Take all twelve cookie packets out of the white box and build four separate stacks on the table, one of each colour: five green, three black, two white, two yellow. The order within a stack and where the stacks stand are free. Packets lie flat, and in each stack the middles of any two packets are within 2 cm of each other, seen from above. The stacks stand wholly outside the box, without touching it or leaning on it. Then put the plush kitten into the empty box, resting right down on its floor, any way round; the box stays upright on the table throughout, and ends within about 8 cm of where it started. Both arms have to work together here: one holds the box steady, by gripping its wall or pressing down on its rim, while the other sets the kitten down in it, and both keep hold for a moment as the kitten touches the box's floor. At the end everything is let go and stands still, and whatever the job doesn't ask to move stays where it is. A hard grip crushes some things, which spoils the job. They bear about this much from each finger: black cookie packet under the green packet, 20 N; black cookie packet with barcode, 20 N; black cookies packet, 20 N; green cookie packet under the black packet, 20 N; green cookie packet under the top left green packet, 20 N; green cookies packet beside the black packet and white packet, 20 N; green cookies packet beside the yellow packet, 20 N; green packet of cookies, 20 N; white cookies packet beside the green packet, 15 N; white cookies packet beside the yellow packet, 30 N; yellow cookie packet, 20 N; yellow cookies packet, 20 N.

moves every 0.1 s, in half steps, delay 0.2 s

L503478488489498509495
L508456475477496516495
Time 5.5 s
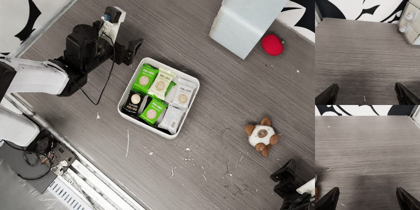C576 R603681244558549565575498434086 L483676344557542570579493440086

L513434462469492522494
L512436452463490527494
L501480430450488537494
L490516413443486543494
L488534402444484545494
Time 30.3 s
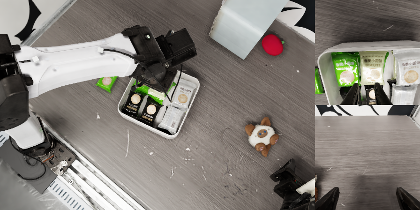C576 R603681244558549565575498434086 L504677307508599515589499455020

L504530505504496502494
L498530501503496503494
L498526501
L501524502
L501524502
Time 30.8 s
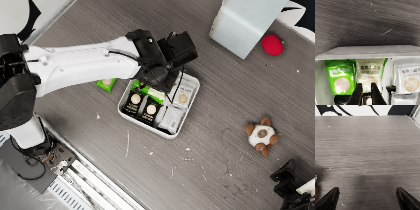C576 R603681244558549565575498434086 L505680308509598516590499456010

L500524500
L497520500
L497512500
L497510500
L497508500
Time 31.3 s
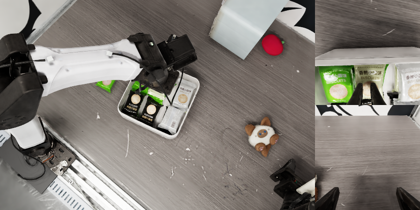C576 R603681244558549565575498434086 L505683308510598516590498456010

L497508500
L496508498
L496508498
L496506498
L496504498
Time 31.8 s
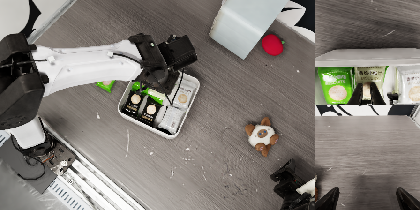C576 R603681244558549565575498434086 L506684308509598517590499457010

L497502500
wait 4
L507502497
L517504492
L526502487
L533500484
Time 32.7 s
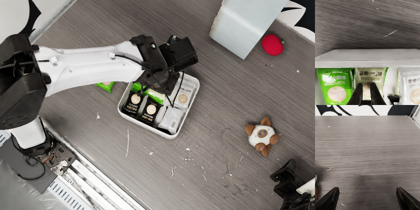C576 R603681244558549565575498434086 L506684308508598518590501457010

L527502486
L518502488
L505476493
L497450497
L499450493496500498540
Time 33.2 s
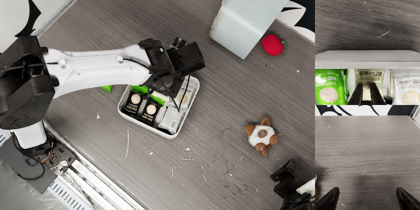C576 R603681244558549565575498434086 L509684307507598520590502457010

L503454488496500495540
L507462489498502494526
L508464491498502491506
L512464496500500490500
L513464497500500490500
